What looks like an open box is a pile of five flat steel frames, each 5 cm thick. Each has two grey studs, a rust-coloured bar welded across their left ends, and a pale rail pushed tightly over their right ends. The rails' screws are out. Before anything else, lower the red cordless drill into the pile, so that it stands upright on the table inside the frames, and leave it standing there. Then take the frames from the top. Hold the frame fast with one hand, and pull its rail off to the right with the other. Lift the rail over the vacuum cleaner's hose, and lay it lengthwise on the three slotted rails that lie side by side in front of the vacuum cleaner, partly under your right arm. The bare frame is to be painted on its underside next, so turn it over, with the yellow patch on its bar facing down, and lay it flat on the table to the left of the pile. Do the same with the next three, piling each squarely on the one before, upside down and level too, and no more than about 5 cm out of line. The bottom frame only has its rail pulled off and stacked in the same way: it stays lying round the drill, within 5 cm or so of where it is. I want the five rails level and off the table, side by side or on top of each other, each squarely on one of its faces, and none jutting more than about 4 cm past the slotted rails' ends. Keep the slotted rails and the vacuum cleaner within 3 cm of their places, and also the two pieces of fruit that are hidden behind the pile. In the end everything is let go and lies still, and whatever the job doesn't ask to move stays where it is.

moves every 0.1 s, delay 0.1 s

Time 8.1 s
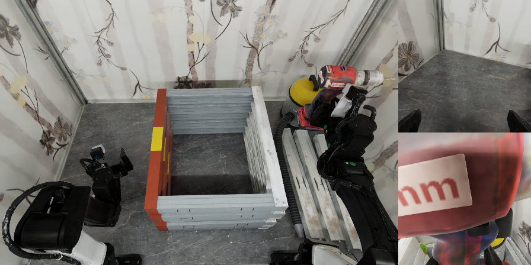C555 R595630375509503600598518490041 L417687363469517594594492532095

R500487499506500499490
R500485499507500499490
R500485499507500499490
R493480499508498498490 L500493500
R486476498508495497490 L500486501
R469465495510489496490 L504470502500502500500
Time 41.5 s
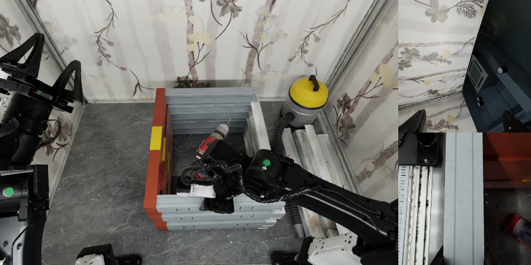C555 R500659306450587498498501600034 L437564344530461587483408465084

R501512501500500497466
R501512501
R501512501
R501510501500500497490
R501508501500500497490
R501500502502500497490
R501492502503500497490
R501479502505500497490
R503466503506500497490
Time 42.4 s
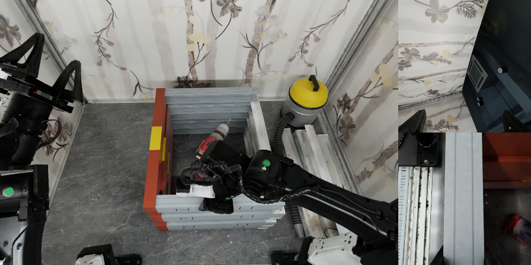C555 R499658306451587498499501600034 L436564344530461587483408465084

R503459504507500499490
R502455507509500502490
R502463508509500502490
R502472507509500502490
R501482507507500501490
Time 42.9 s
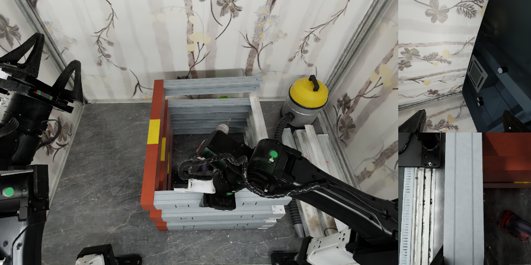C555 R500648305453588500499499600034 L436564344530461587483408465084

R500487507507500502490
R497487508507500503490
R496485508507500504490
R496485508507500505490
R496485509507500505490
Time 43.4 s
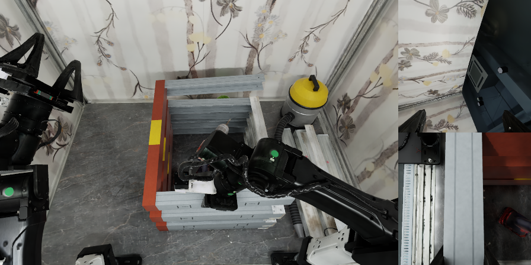C555 R501647305456590500499499600034 L436564344530461587483408465084

R496486508506500505490
R496487507506499505490
R496490505504499504490
R497493503503499503490
R499495502
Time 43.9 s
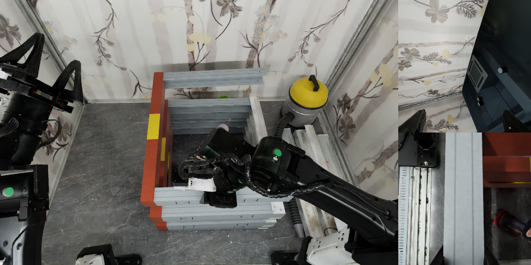C555 R500645306454588504499495600034 L436564344530461587483408465084

R500497501
R501498500
R501498499
R501498499
R501499499
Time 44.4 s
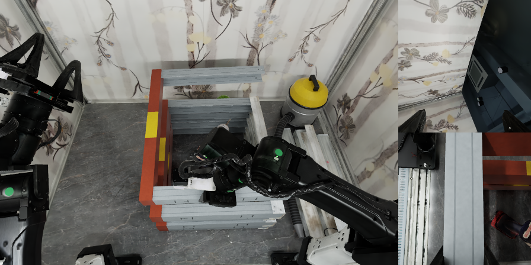C555 R500644307452588505498493600034 L436564344530461587483408465084

hold
hold
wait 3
R499497499499500502490
R498494498499500504490
R495484497498500511490
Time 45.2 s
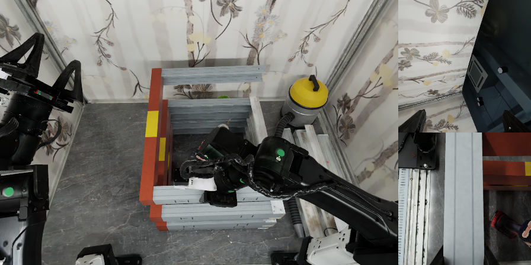C555 R500643306452587505498493600034 L436564344530461587483408465084

R493476495498500516490
R491467494497500522490
R489463494495500526490
R486460494494499528490
R484458495494498529490
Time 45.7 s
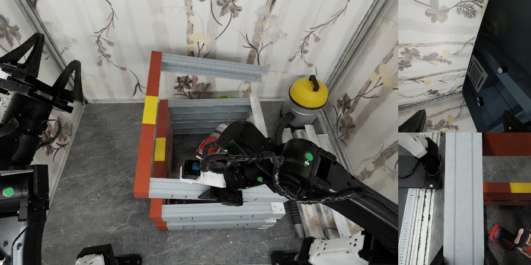C555 R499632305433574506500493600034 L436564344530461587483408465084

R483456495495496530490
R483454495497494532490
R486453495498493532490
R487452495500492533490
R490452495503490534490 L506500498500502500500
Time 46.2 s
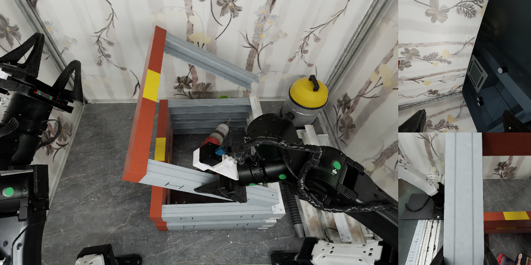C555 R498617304412547502501498600034 L436564344530461587483408465084

R493454495505489534490 L511500495500504500500
R497455495508488533490 L525500489499511500500
R501454494510487533490 L537501485499516500500
R504455493512486531490 L553502479499523500500
R508457491513486530490 L563503476498528500500
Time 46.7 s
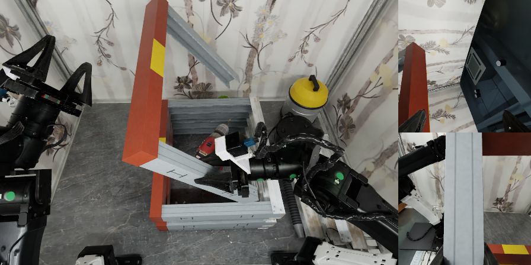C555 R498606304401514497496494600034 L445563340540460583479408466084

R508462490513488525490 L560504478498527500500
R508468489512489521490 L552505483497523501500
R506476490510492515490 L535505491497515501500
R504484492508494510490 L524504495498510501500
R502492494505496506490 L512505502498504501500
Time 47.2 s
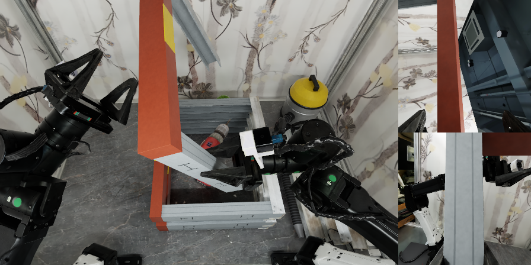C555 R501596302401490487489483598034 L467561329565459564468409474084

R501497497503497503490 L506506506
R500501499502498502490 L504505506
R499503500 L503505505
R499504501 L503505505
R499502501 L502505505
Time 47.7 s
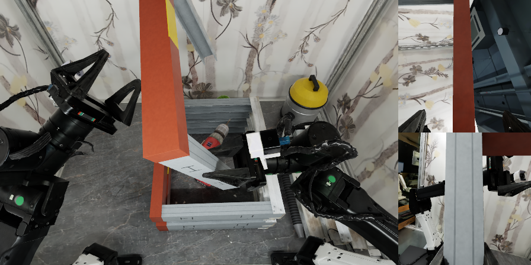C555 R502594301402486485488479597034 L469562329566460563468409475084

R499501501 L502504505
R498501501 L502504504
R498502502 L501504503
R498503502 L501502501
R498503502 L501502501
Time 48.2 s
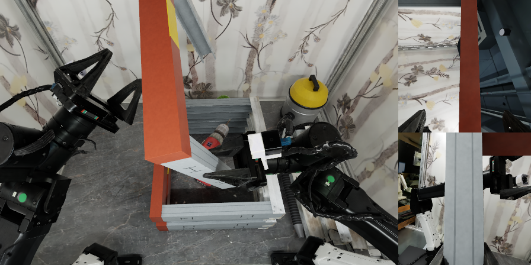C555 R502594301402486484487478597034 L470563331567461563469408477084

R498503502
R498502502
R499502501
hold
hold
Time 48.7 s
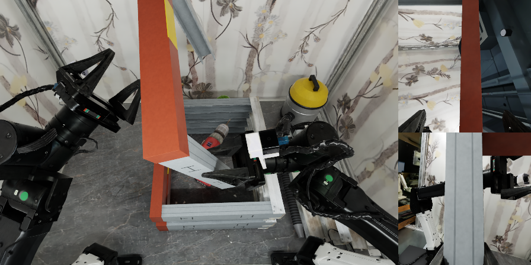C555 R501594301402486484487479597034 L470563331567462564469408477084

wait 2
L503496504
L507492508
L515485517
L520477521
L524478528501499499500
L525481530
L520487526
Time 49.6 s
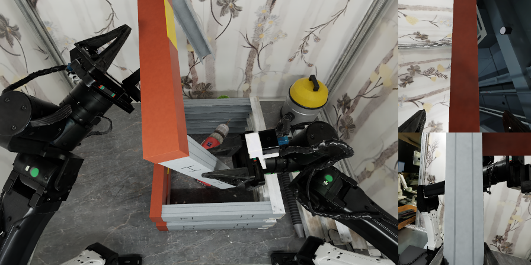C555 R501595302402486484487479597034 L478557338568461562468408478084

L513484516501497500500
L506486508502497499500
L503489504
L501495504
L501497504
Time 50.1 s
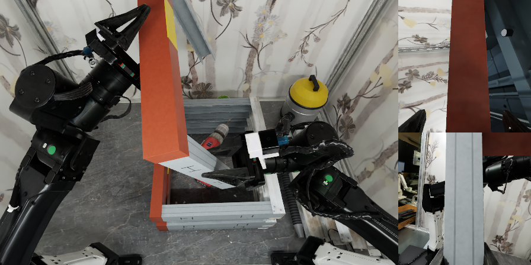C555 R501595302402486484487479597034 L484554344567461563468408477084

L500497502500500500460
L500497501501500500460
L500497500501500500460
L500497501501500500460
L500497500501500500465
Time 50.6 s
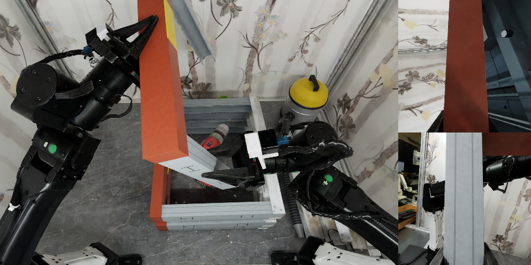C555 R501595302402487484487479597035 L484553345566461564468408477034

L501499501501501501469
L501499500500501501469
L501500500500501501469
hold
hold
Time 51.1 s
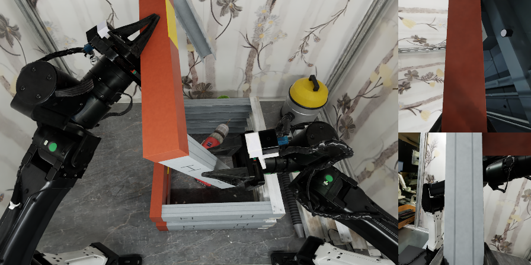C555 R501595302402486485488479597035 L484553345567461563468408477033

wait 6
R499504500498499498490 L498495497501500498490
R498508501495499497490 L496490494502500495490
R497509502494499496490 L495488494502500495490
R497511502494499495490 L494487493503500495490
R496513503492499494490 L494483491504500494490
R495516504491499493490 L493480490504500494490
R498517504490499493540 L492477488505500493490
R500519505489499493540 L491474486506500493490
R510520508489499493539 L490474486507500493490
R519522511489500493508 L491473486507500492490
R526522513488500494500 L489473488508498494490
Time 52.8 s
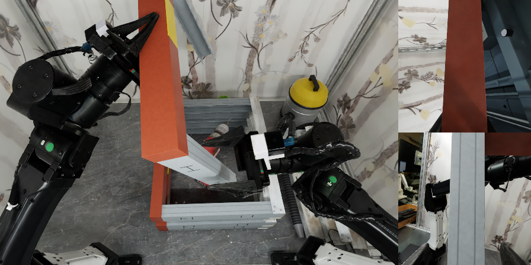C555 R505595302402486484487478597077 L484552344567461563468408477032

R528519510489498495500 L487472490509497497490
R521514506491497497500 L480467490514492502490
R512510503493497498500 L475465490518488508490
R503508502493497498500 L470464490522484514490
R499507504494498498500 L469465491524482518490
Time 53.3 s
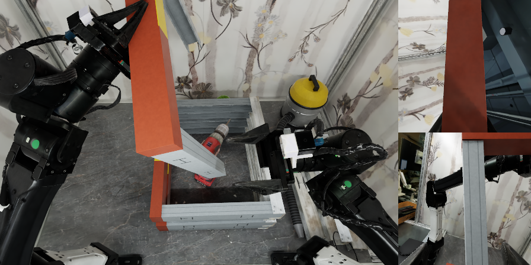C555 R515595302402485484489474596079 L479546344565461565477408468032

R497509508492500497500 L470473495524480522490
R497510510491501497500 L473481498522480525490
R496511511490501496500 L478500506517481529490
R496512512489501496500 L481513512513482531490
R495514513488501495500 L486535520506484532490
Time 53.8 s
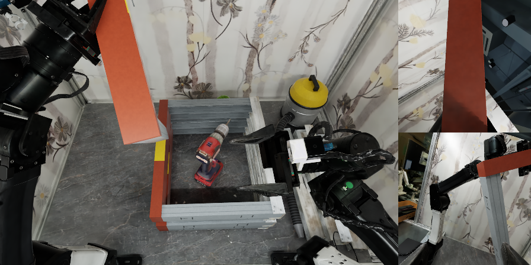C555 R516593300403483482488468594079 L466539345560465572515416447032

R495514513488501495500 L489549527501485533490
R494515514487501495500 L490565533496486533490
R494514514487501495500 L490576537492487533490
R494514513488501495500 L487583537490487533490
R495513511489501496500 L484581534490487532490
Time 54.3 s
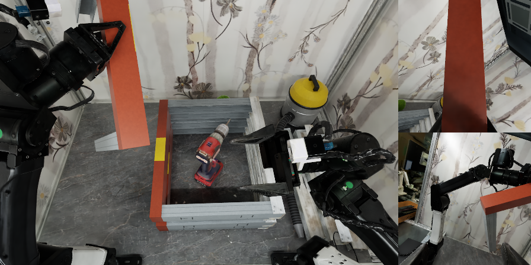C555 R516593301403484482487470594079 L462565358556498583555426461032

R497510509492502497500 L480578533491488532490
R498506506495502498500 L478577533492489533490
R500499503 L475578534491489533490
R500497501 L474583537490490534490
R501496500 L472586537488490534490
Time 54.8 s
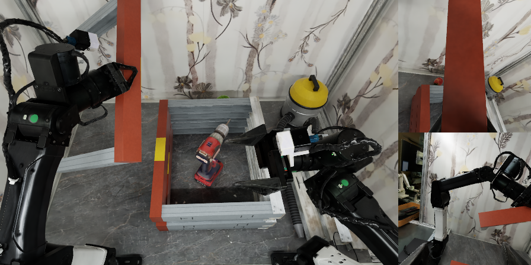C555 R515598304402487484487480597079 L457600369540537584583447483032

R501496500 L470586536488491535490
R502501505499504500500 L469585533488492535490
R503505510496508498500 L469584532488492534490
R506515522489516494490 L472582529490493531490
R509523530483522491490 L474581527492493529490
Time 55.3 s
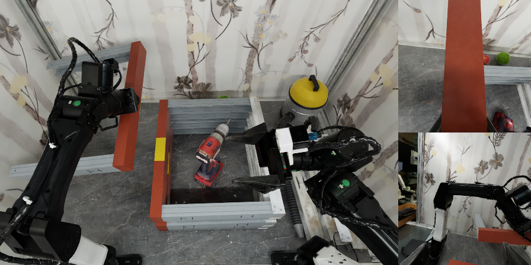C555 R515598307401487490492484598077 L448639381514569571598481499032

R512530539478527488494 L480575524497494523490
R514535543476530486500 L486568523502496518490
R518537544475532484500 L491562520507497512490
R522537542475533482500 L494558519510497508490
R526538540476533481500 L497555519511497505490
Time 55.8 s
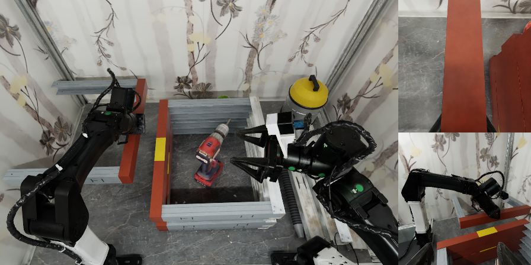C555 R520610321404506527527512596070 L442674383497581559600502503032

R528540540476533480500 L499551520512497504490
R531543538475532479500 L500544520512497503490
R533543536475532479500 L501537518512497502490
R535540533476532479500 L501527517512497501490
R537538530477532479500 L501521515511497501490
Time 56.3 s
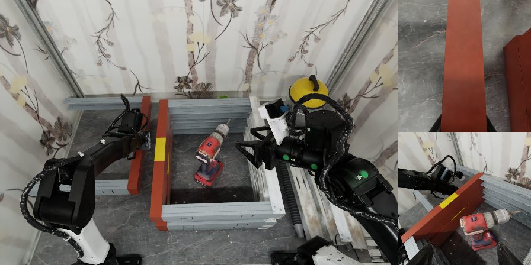C555 R530626337429544555569525568070 L442699384497580559600503502032

R538537528478532479500 L501516512509497501490
R539537526478532479500 L501514509508497501490
R539536523479531479500 L501514505506497501490
R538535522479531479500 L501515501504497500490
R533529517483526482500 L502514499502497500490
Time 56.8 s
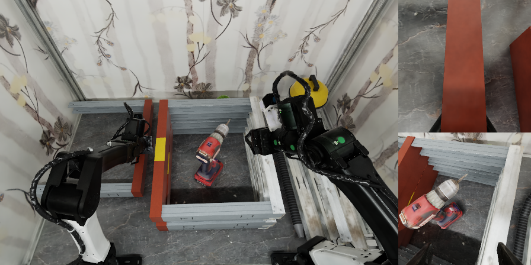C555 R543642349471577557595515528070 L443707386498579562600501502032

R529523513486523486500 L502512498502497500490
R521513506492516491500 L502508499502497500490
R513503503496510495500 L501506499502498500490
R506497501499505498500 L501502499503498501525
R502495502 L501501498502498501525
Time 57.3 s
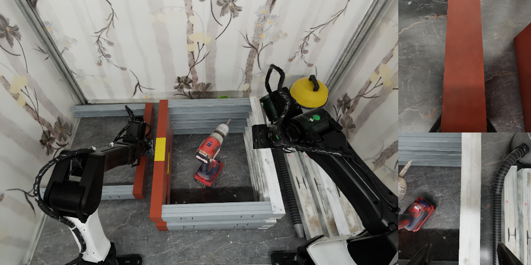C555 R551651353498588547600500504070 L443710385498579561600500503033

R499496502 L501493491502498501522
R498497502 L500486482
R497497503 L499470470
R497497503 L497457462499498502500
R497497502 L493445458498497502500
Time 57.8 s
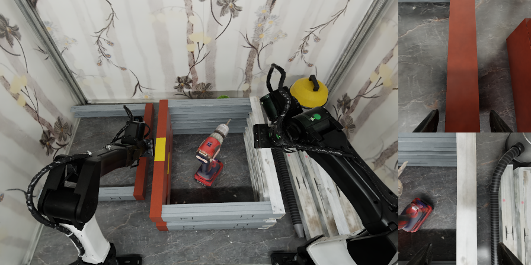C555 R552651353500588547600499502070 L444704382499578563600500502056

R497498501 L488443456495496502500
R498498501 L488440454491495502500
R498499501 L490433457490495502500
L505431458491496502500
L517436454490496502500
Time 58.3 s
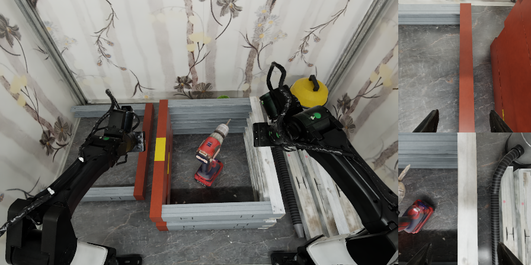C555 R552650354500588548600499502070 L442674371498578563600500503056

L536454451487497502514
L546468451486497503514
L543486456486496504507
L537500464486494505500
L518510476488492505500
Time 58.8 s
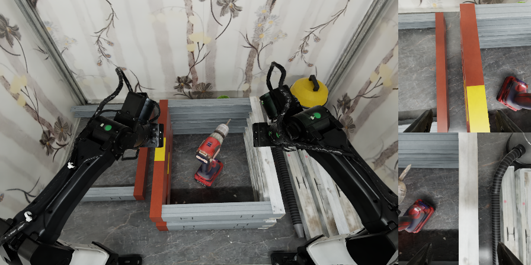C555 R552650354499588547600500502070 L464651357505582558600498494070

L505510484492492505500
L494507491496492505500
L493504495499493504500
L494503498500494504500
L496503499500495503500
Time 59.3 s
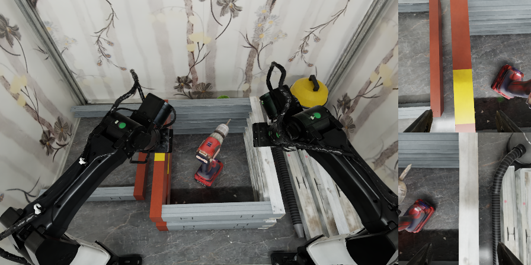C555 R552650354499588547600500502070 L468653353501586551600500498070

L496503499500496503500
L496503499500496503500
L497503500500497503500
L497503500500498502500
L498502500
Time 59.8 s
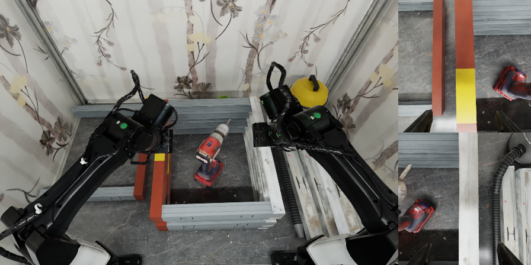C555 R552650354499588547600500502070 L467654352498586551600502501070

hold
hold
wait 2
R502507502 L500508501
R503514503 L501515502
R504528508 L501528507499499500500
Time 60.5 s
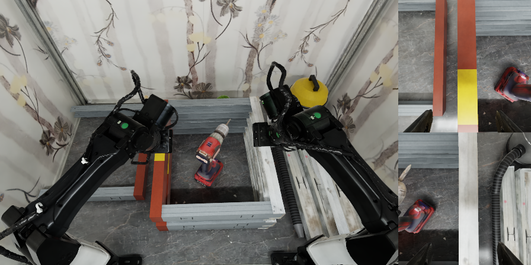C555 R552650354499588548600500502070 L466654352497586551600503502070

R505539510 L502536512
R504541515 L503539519
R501539520503498502500 L504540524503499498500
R498531521503498502500 L503533525503499498500
R496528519503498501500 L504525523503500498500
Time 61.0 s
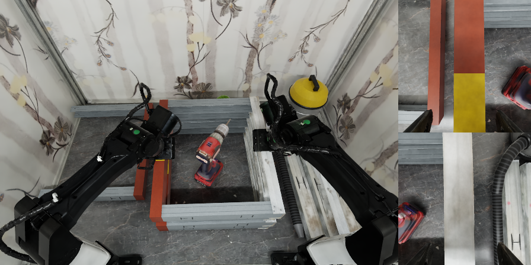C555 R555665358501589545600499500070 L466669355494588548600505503070

R495519514502498501500 L504514519504501497500
R496514509502498501500 L503510514503501498500
R498508505 L502507509
R499507501 L502505506
R500508499499499500460 L501505505500502499460
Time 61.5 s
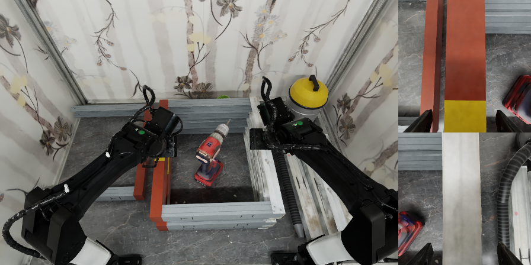C555 R554670363499588548600501501070 L467673360495586550600503504070

R500509497499499499460 L500504504500502499460
R500509497498499499460 L500504504500501499460
R501509497498499499465 L499504503500501500468
R503509497499500499466 L498505503500501500469
R504508496499501498466 L498505502500500500469
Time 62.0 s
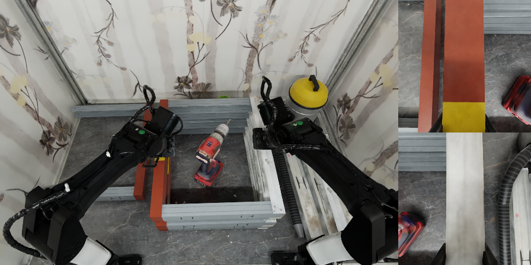C555 R553670364498587549600501502035 L468673360496586550600502503033

R509507496498503497490 L494506500499499502490
R513507496498506495490 L491508498498497503490
R522505495499510492490 L485510495497495505490
R531503495499514489490 L480513493495493507490
R540502495499518486490 L474515491494491509490
R549500495500523482490 L468518488492489511490
R558498495500527479490 L463520486491487513490
R566497495501531477490 L458523483490485514490
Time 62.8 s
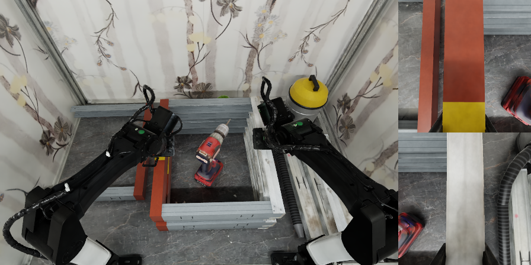C555 R554670364499587549600501501035 L468673361497586551600502503032

R571496494501533476490 L455524482489484515490
R576495494501535474490 L451525481488483517490
R570495493501530476490 L452525480488484517490
R564495493500526478490 L453525480488484517490
R544496492498514483490 L459526478487488517490
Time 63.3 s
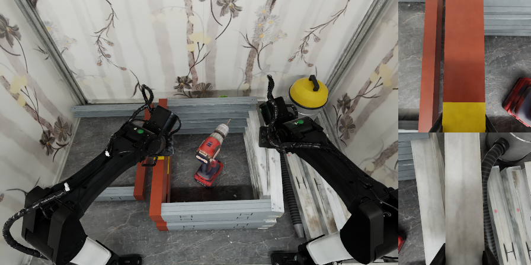C555 R564669365518585549598490482035 L467673361496586551600502504033

R524497492497502486490 L463526477487491516490
R519497492496496488490 L468527476486495516490
R516498492494491488490 L472527475485499516490
R514499492493486489490 L476528474484502515490
R510500492492482489490 L479528473484505515490
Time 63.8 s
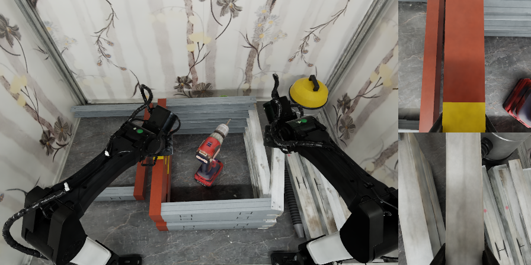C555 R568669365521585548597488478035 L466673361496586551600502505033

R507500491492478490490 L482528473484507515490
R505500490492476491490 L485528473484509514490
R505500489492476490490 L488523477486508512490
R507499487492478490490 L491519480488507510490
R509494488494483490490 L494513486492505507490
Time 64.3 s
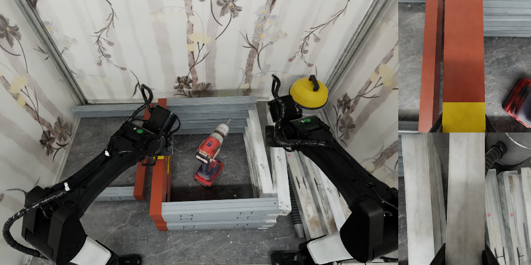C555 R567670366514587548599488494035 L467673362497586551600502504032

R508488490496489493490 L498507491496503504490
R505479495501496498490 L501504493497502502490
R504471500504500500490 L503501496499501501490
R503468503506502501490 L503501497
R502468504507502502490 L503500497499500500490
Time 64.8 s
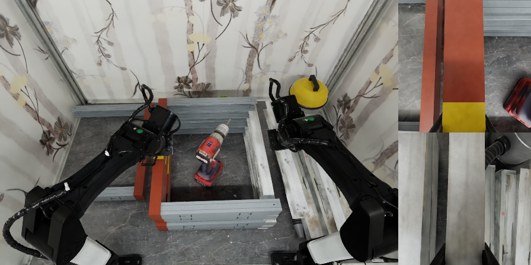C555 R569670364515589544598481505034 L466673362496586551600502503032

R502475501505502501490 L503500497
R503480499504502501490 L503500497
R502481499504501501490 L503500497
R502482500505501501490 L503500497
R501481501505501501490 L502500497
